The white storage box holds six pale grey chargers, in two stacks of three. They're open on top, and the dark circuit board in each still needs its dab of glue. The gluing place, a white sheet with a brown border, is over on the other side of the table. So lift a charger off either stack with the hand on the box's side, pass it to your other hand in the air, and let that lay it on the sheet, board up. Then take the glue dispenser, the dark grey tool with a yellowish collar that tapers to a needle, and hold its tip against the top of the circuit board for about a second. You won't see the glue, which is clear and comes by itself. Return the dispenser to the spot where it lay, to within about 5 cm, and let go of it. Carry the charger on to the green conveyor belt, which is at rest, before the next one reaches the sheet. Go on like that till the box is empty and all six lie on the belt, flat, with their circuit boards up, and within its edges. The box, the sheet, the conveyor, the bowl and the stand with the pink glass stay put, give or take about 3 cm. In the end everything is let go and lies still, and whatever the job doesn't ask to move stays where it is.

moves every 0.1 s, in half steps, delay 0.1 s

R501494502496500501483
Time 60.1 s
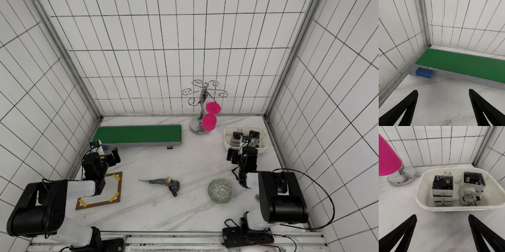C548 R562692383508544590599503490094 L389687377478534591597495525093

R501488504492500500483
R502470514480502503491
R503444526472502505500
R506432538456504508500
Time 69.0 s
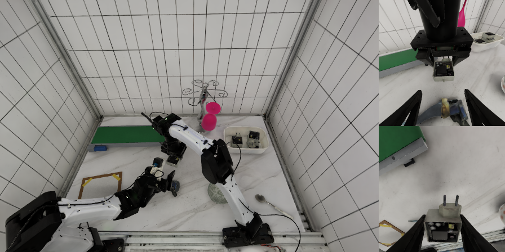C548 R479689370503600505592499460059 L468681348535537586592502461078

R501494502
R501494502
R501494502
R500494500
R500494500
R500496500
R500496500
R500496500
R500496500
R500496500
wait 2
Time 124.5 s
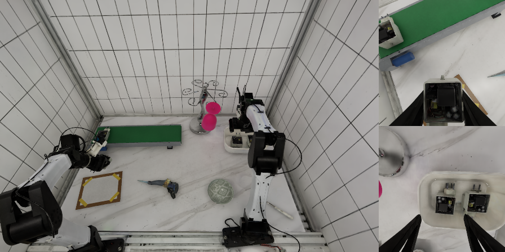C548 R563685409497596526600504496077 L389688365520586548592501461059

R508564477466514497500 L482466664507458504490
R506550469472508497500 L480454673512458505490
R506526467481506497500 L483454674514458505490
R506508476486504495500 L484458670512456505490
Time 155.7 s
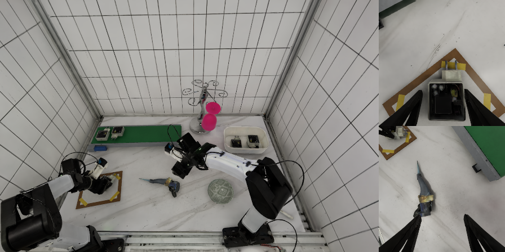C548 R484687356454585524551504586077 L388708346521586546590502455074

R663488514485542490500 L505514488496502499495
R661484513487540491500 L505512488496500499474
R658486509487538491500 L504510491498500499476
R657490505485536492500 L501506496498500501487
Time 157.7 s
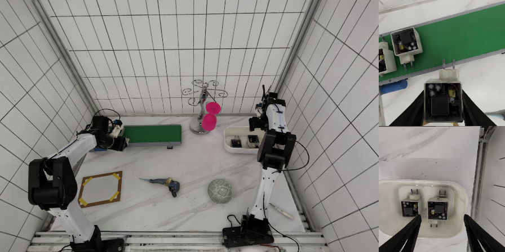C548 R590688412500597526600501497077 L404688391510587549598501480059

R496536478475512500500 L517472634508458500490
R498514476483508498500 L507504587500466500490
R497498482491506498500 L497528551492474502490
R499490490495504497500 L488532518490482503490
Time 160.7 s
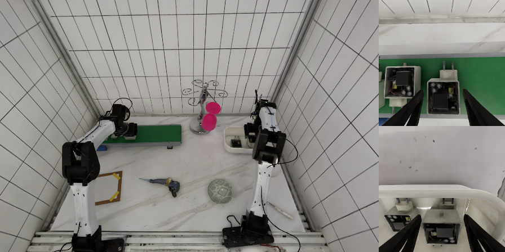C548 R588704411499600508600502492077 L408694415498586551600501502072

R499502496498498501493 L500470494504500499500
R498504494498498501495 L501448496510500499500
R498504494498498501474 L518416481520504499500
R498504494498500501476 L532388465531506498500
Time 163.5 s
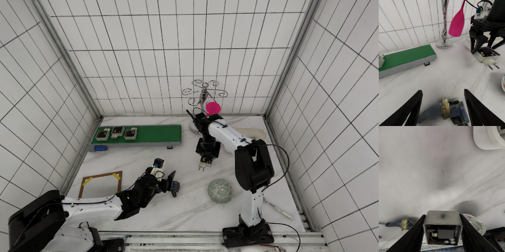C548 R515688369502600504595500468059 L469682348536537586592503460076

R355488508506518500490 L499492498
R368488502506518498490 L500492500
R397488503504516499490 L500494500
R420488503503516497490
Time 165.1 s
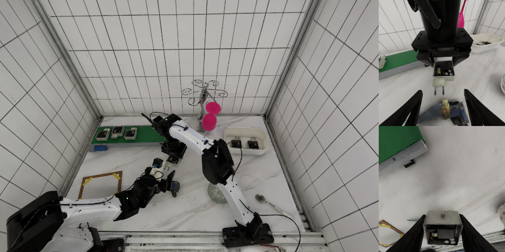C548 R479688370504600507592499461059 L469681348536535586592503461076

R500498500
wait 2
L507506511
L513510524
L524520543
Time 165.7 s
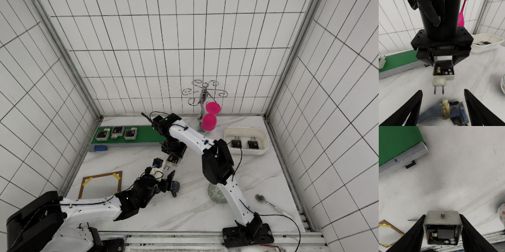C548 R480688370504600507592500460059 L469681348536535586592503460076

L534524563
L537514567
L536504559504502493500
L533496545506504490500
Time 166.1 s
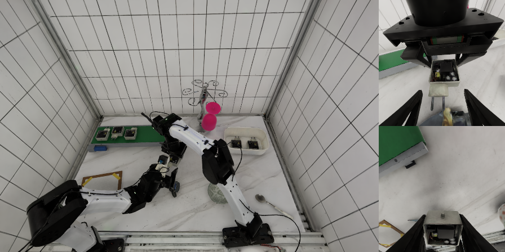C548 R480688370504600507592500460059 L471687355534538586592505461076

L527496538504502493500
L520494528502502493500
L513494519503502495500
L510494514503502495495
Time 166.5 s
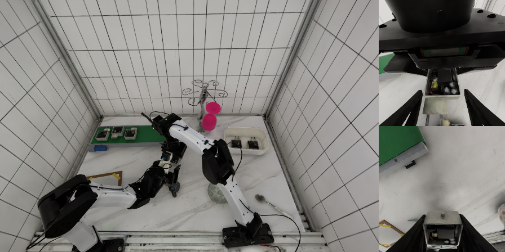C548 R480688370504600507592500460059 L474687359535537586592503461076

L510496514503500497495
L507498512501500498493
L507500512
L505500511501500498474
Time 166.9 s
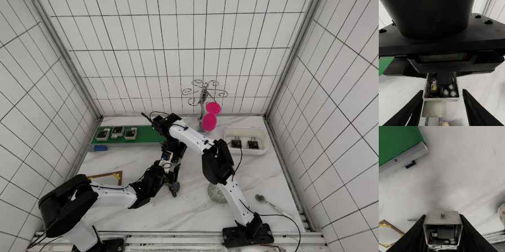C548 R480688370504600507592500460059 L475687360536536586592503460069

L504498507501500498476
L505498505501502498486
L503498503499502498486
R497500497499500502522 L505498503499502498486
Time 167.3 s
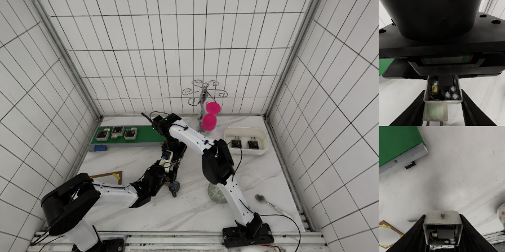C548 R480688371504600508592499460059 L475687361535535587592503461059

R497500497499500502522 L504498501
R498498499499500502517 L502498499
R498494501 L497498497
R500482508503500505500 L493500489
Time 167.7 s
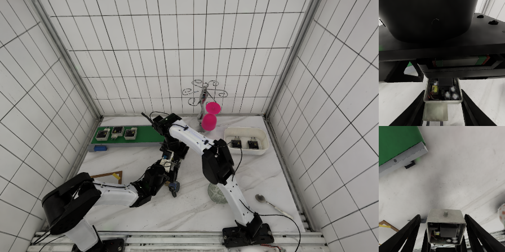C548 R480688370504600507592499460079 L476687361538536586591502459059

R504468514508500508500 L489502482
R506450523514500515500 L485506475
R511432532520500520500 L480508466
R512432530521490517500 L473498468
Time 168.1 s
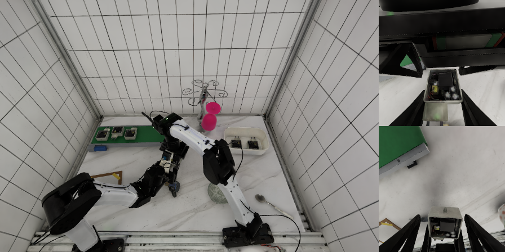C548 R479686371501600509592502461079 L475690360537538585591503459059

R512442528520484511500 L472486472505496495490
R511464518517468502500 L445472488508496492490
R509480510515458494500 L418470503508496492490
R512488505517450487500 L386470514507498494490
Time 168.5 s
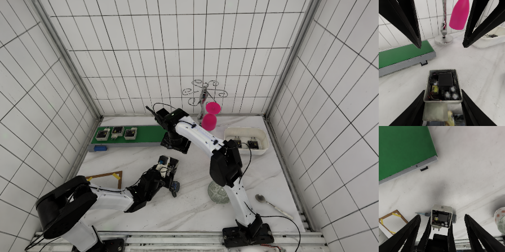C548 R481678372495599516595510469079 L469691356537539584591503459059

R512488507519446487500 L371470522507502496490
R507486502521442486500 L372474510507508496490
R500484500524440487500 L377482498506514498490
R490492494525438493492 L387494481504518499490
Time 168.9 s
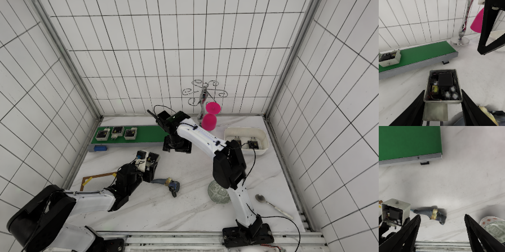C548 R482679371496598518600505494079 L444688362531537588594501466059

R482498488527436499492 L395500470504520501490
R473504484529434507495 L403512454501522502490
R463504485531434514500 L410518443501524502490
R453504486530434519500 L418522433500524500490
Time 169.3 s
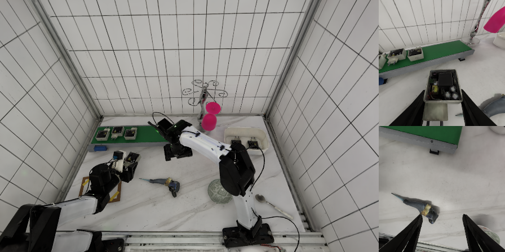C548 R482682364492597522597502526072 L421688361530535589595501468059

R445502488529434523500 L426526425500526500490
R438502486528434526500 L432530417500526500490
R439504481526432526500 L437532413500528500490
R439502479526432526500 L448540415499530498490
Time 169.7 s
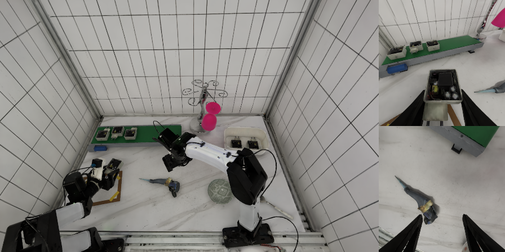C548 R478687358479594526584504554072 L400691352529535589595501469059

R436500478526432528500 L455548419499530498490
R436500476526432528500 L481556439501532496490
R435500474526432528500 L499558457505530497490
R437508473524434529500 L522552473507528496490
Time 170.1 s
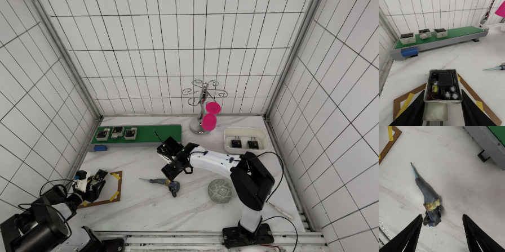C548 R473692352464591523562505578072 L386699342532539586594500465059

R439518475524436529500 L526542483510522497490
R448518485519452524500 L523524492512516499490
R455512495516468521500 L516514498513512501490
R460496507513480519500 L514506498510510499490
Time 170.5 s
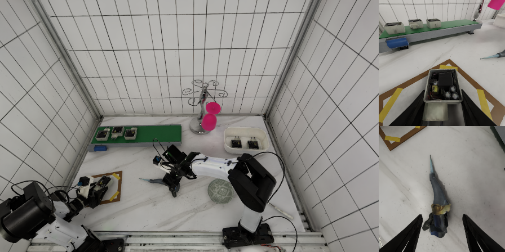C548 R469698346453587517540504592072 L387708340539539584591498458059

R469496508510488514500 L516502498510508499490
R477496506505492511500 L517500495505508497528
R481498505505494509500 L519498493505506495528
R485500504502496508500 L520498490502506493520
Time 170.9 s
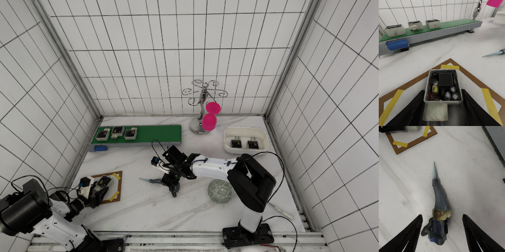C548 R466697347448584518535501594072 L386709341539537584590503457076

R485502504502496506500 L520500490500506492500
R488502503 L522502488499506490500
R492502502 L522502488497504490500
R494500502 L520504488497504488500
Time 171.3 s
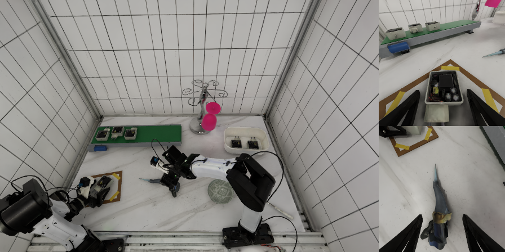C548 R465697347446582518533502594072 L386709341540535585590505456086

L518504489495502491500
L514504490496502493500
L511504493
L505502497
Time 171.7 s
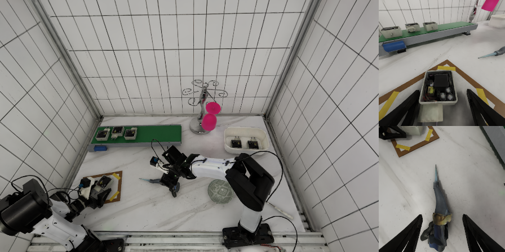C548 R464697347446582517533502594072 L388709340543535584589501455086

hold
hold
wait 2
R500510500500506500500 L494494500
R502522501500510500500 L491488498499500502500
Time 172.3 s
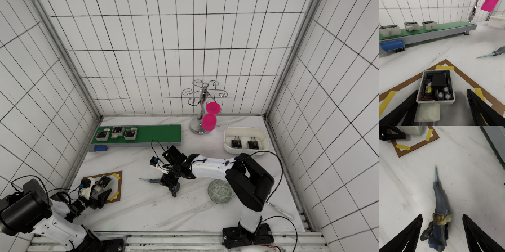C548 R464697347446582517533502594072 L389709340543535583589499454086

R502542501500512500500 L480474495493498506500
R509562502500512500500 L469462492490498509500
R511566503499512498500 L463464479486498510500
R507554504502510499500 L469476463479498508500
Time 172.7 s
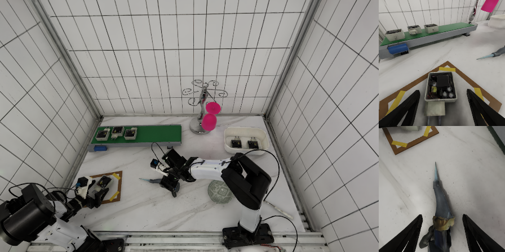C548 R464703346446582518535503594072 L385704339541536584589503455086

R503534510504508501500 L483496453474498503500
R500522508505506503500 L496504453476500502500
R502516508504506501500 L503508466480502501500
R505512505502506499500 L503508479486502502500
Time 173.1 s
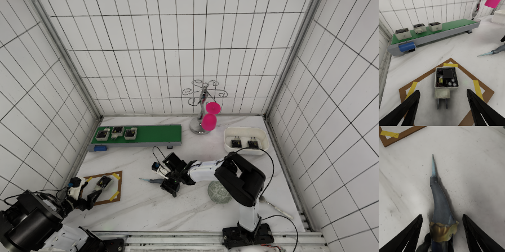C548 R464709346446582519536503593072 L381701334539543582590503456086

R509510504502506499493 L499506490490502503500
R509510502501506498493 L492502494493500504500
R511512501501506498492 L489502497493498506500
R511512501501506498495 L487502499495498505500
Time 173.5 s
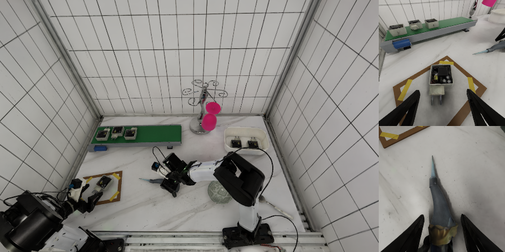C548 R463709347445581520536502593065 L383701333541545580589500454086

R510510499499504498466 L490502501495498505500
R506506500499502498468 L494500500
R502502499500500500481 L496500499
R502502499500500500481
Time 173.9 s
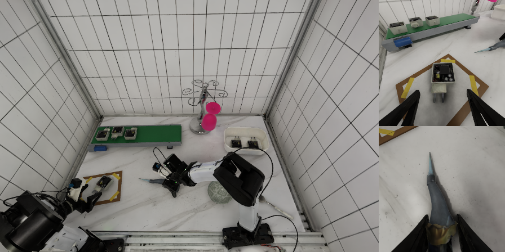C548 R464710347446582521538502593050 L382702332539547579589501455086

R502488499500500500481
R502474499
R496432499
R491392498499500498490
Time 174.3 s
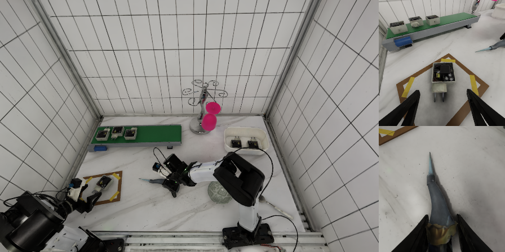C548 R464710347447582520538502592050 L381702332539548579589501455086

R453360494499500496490
R413340492499500498490
R376358486499500496490
R368398478493502489490
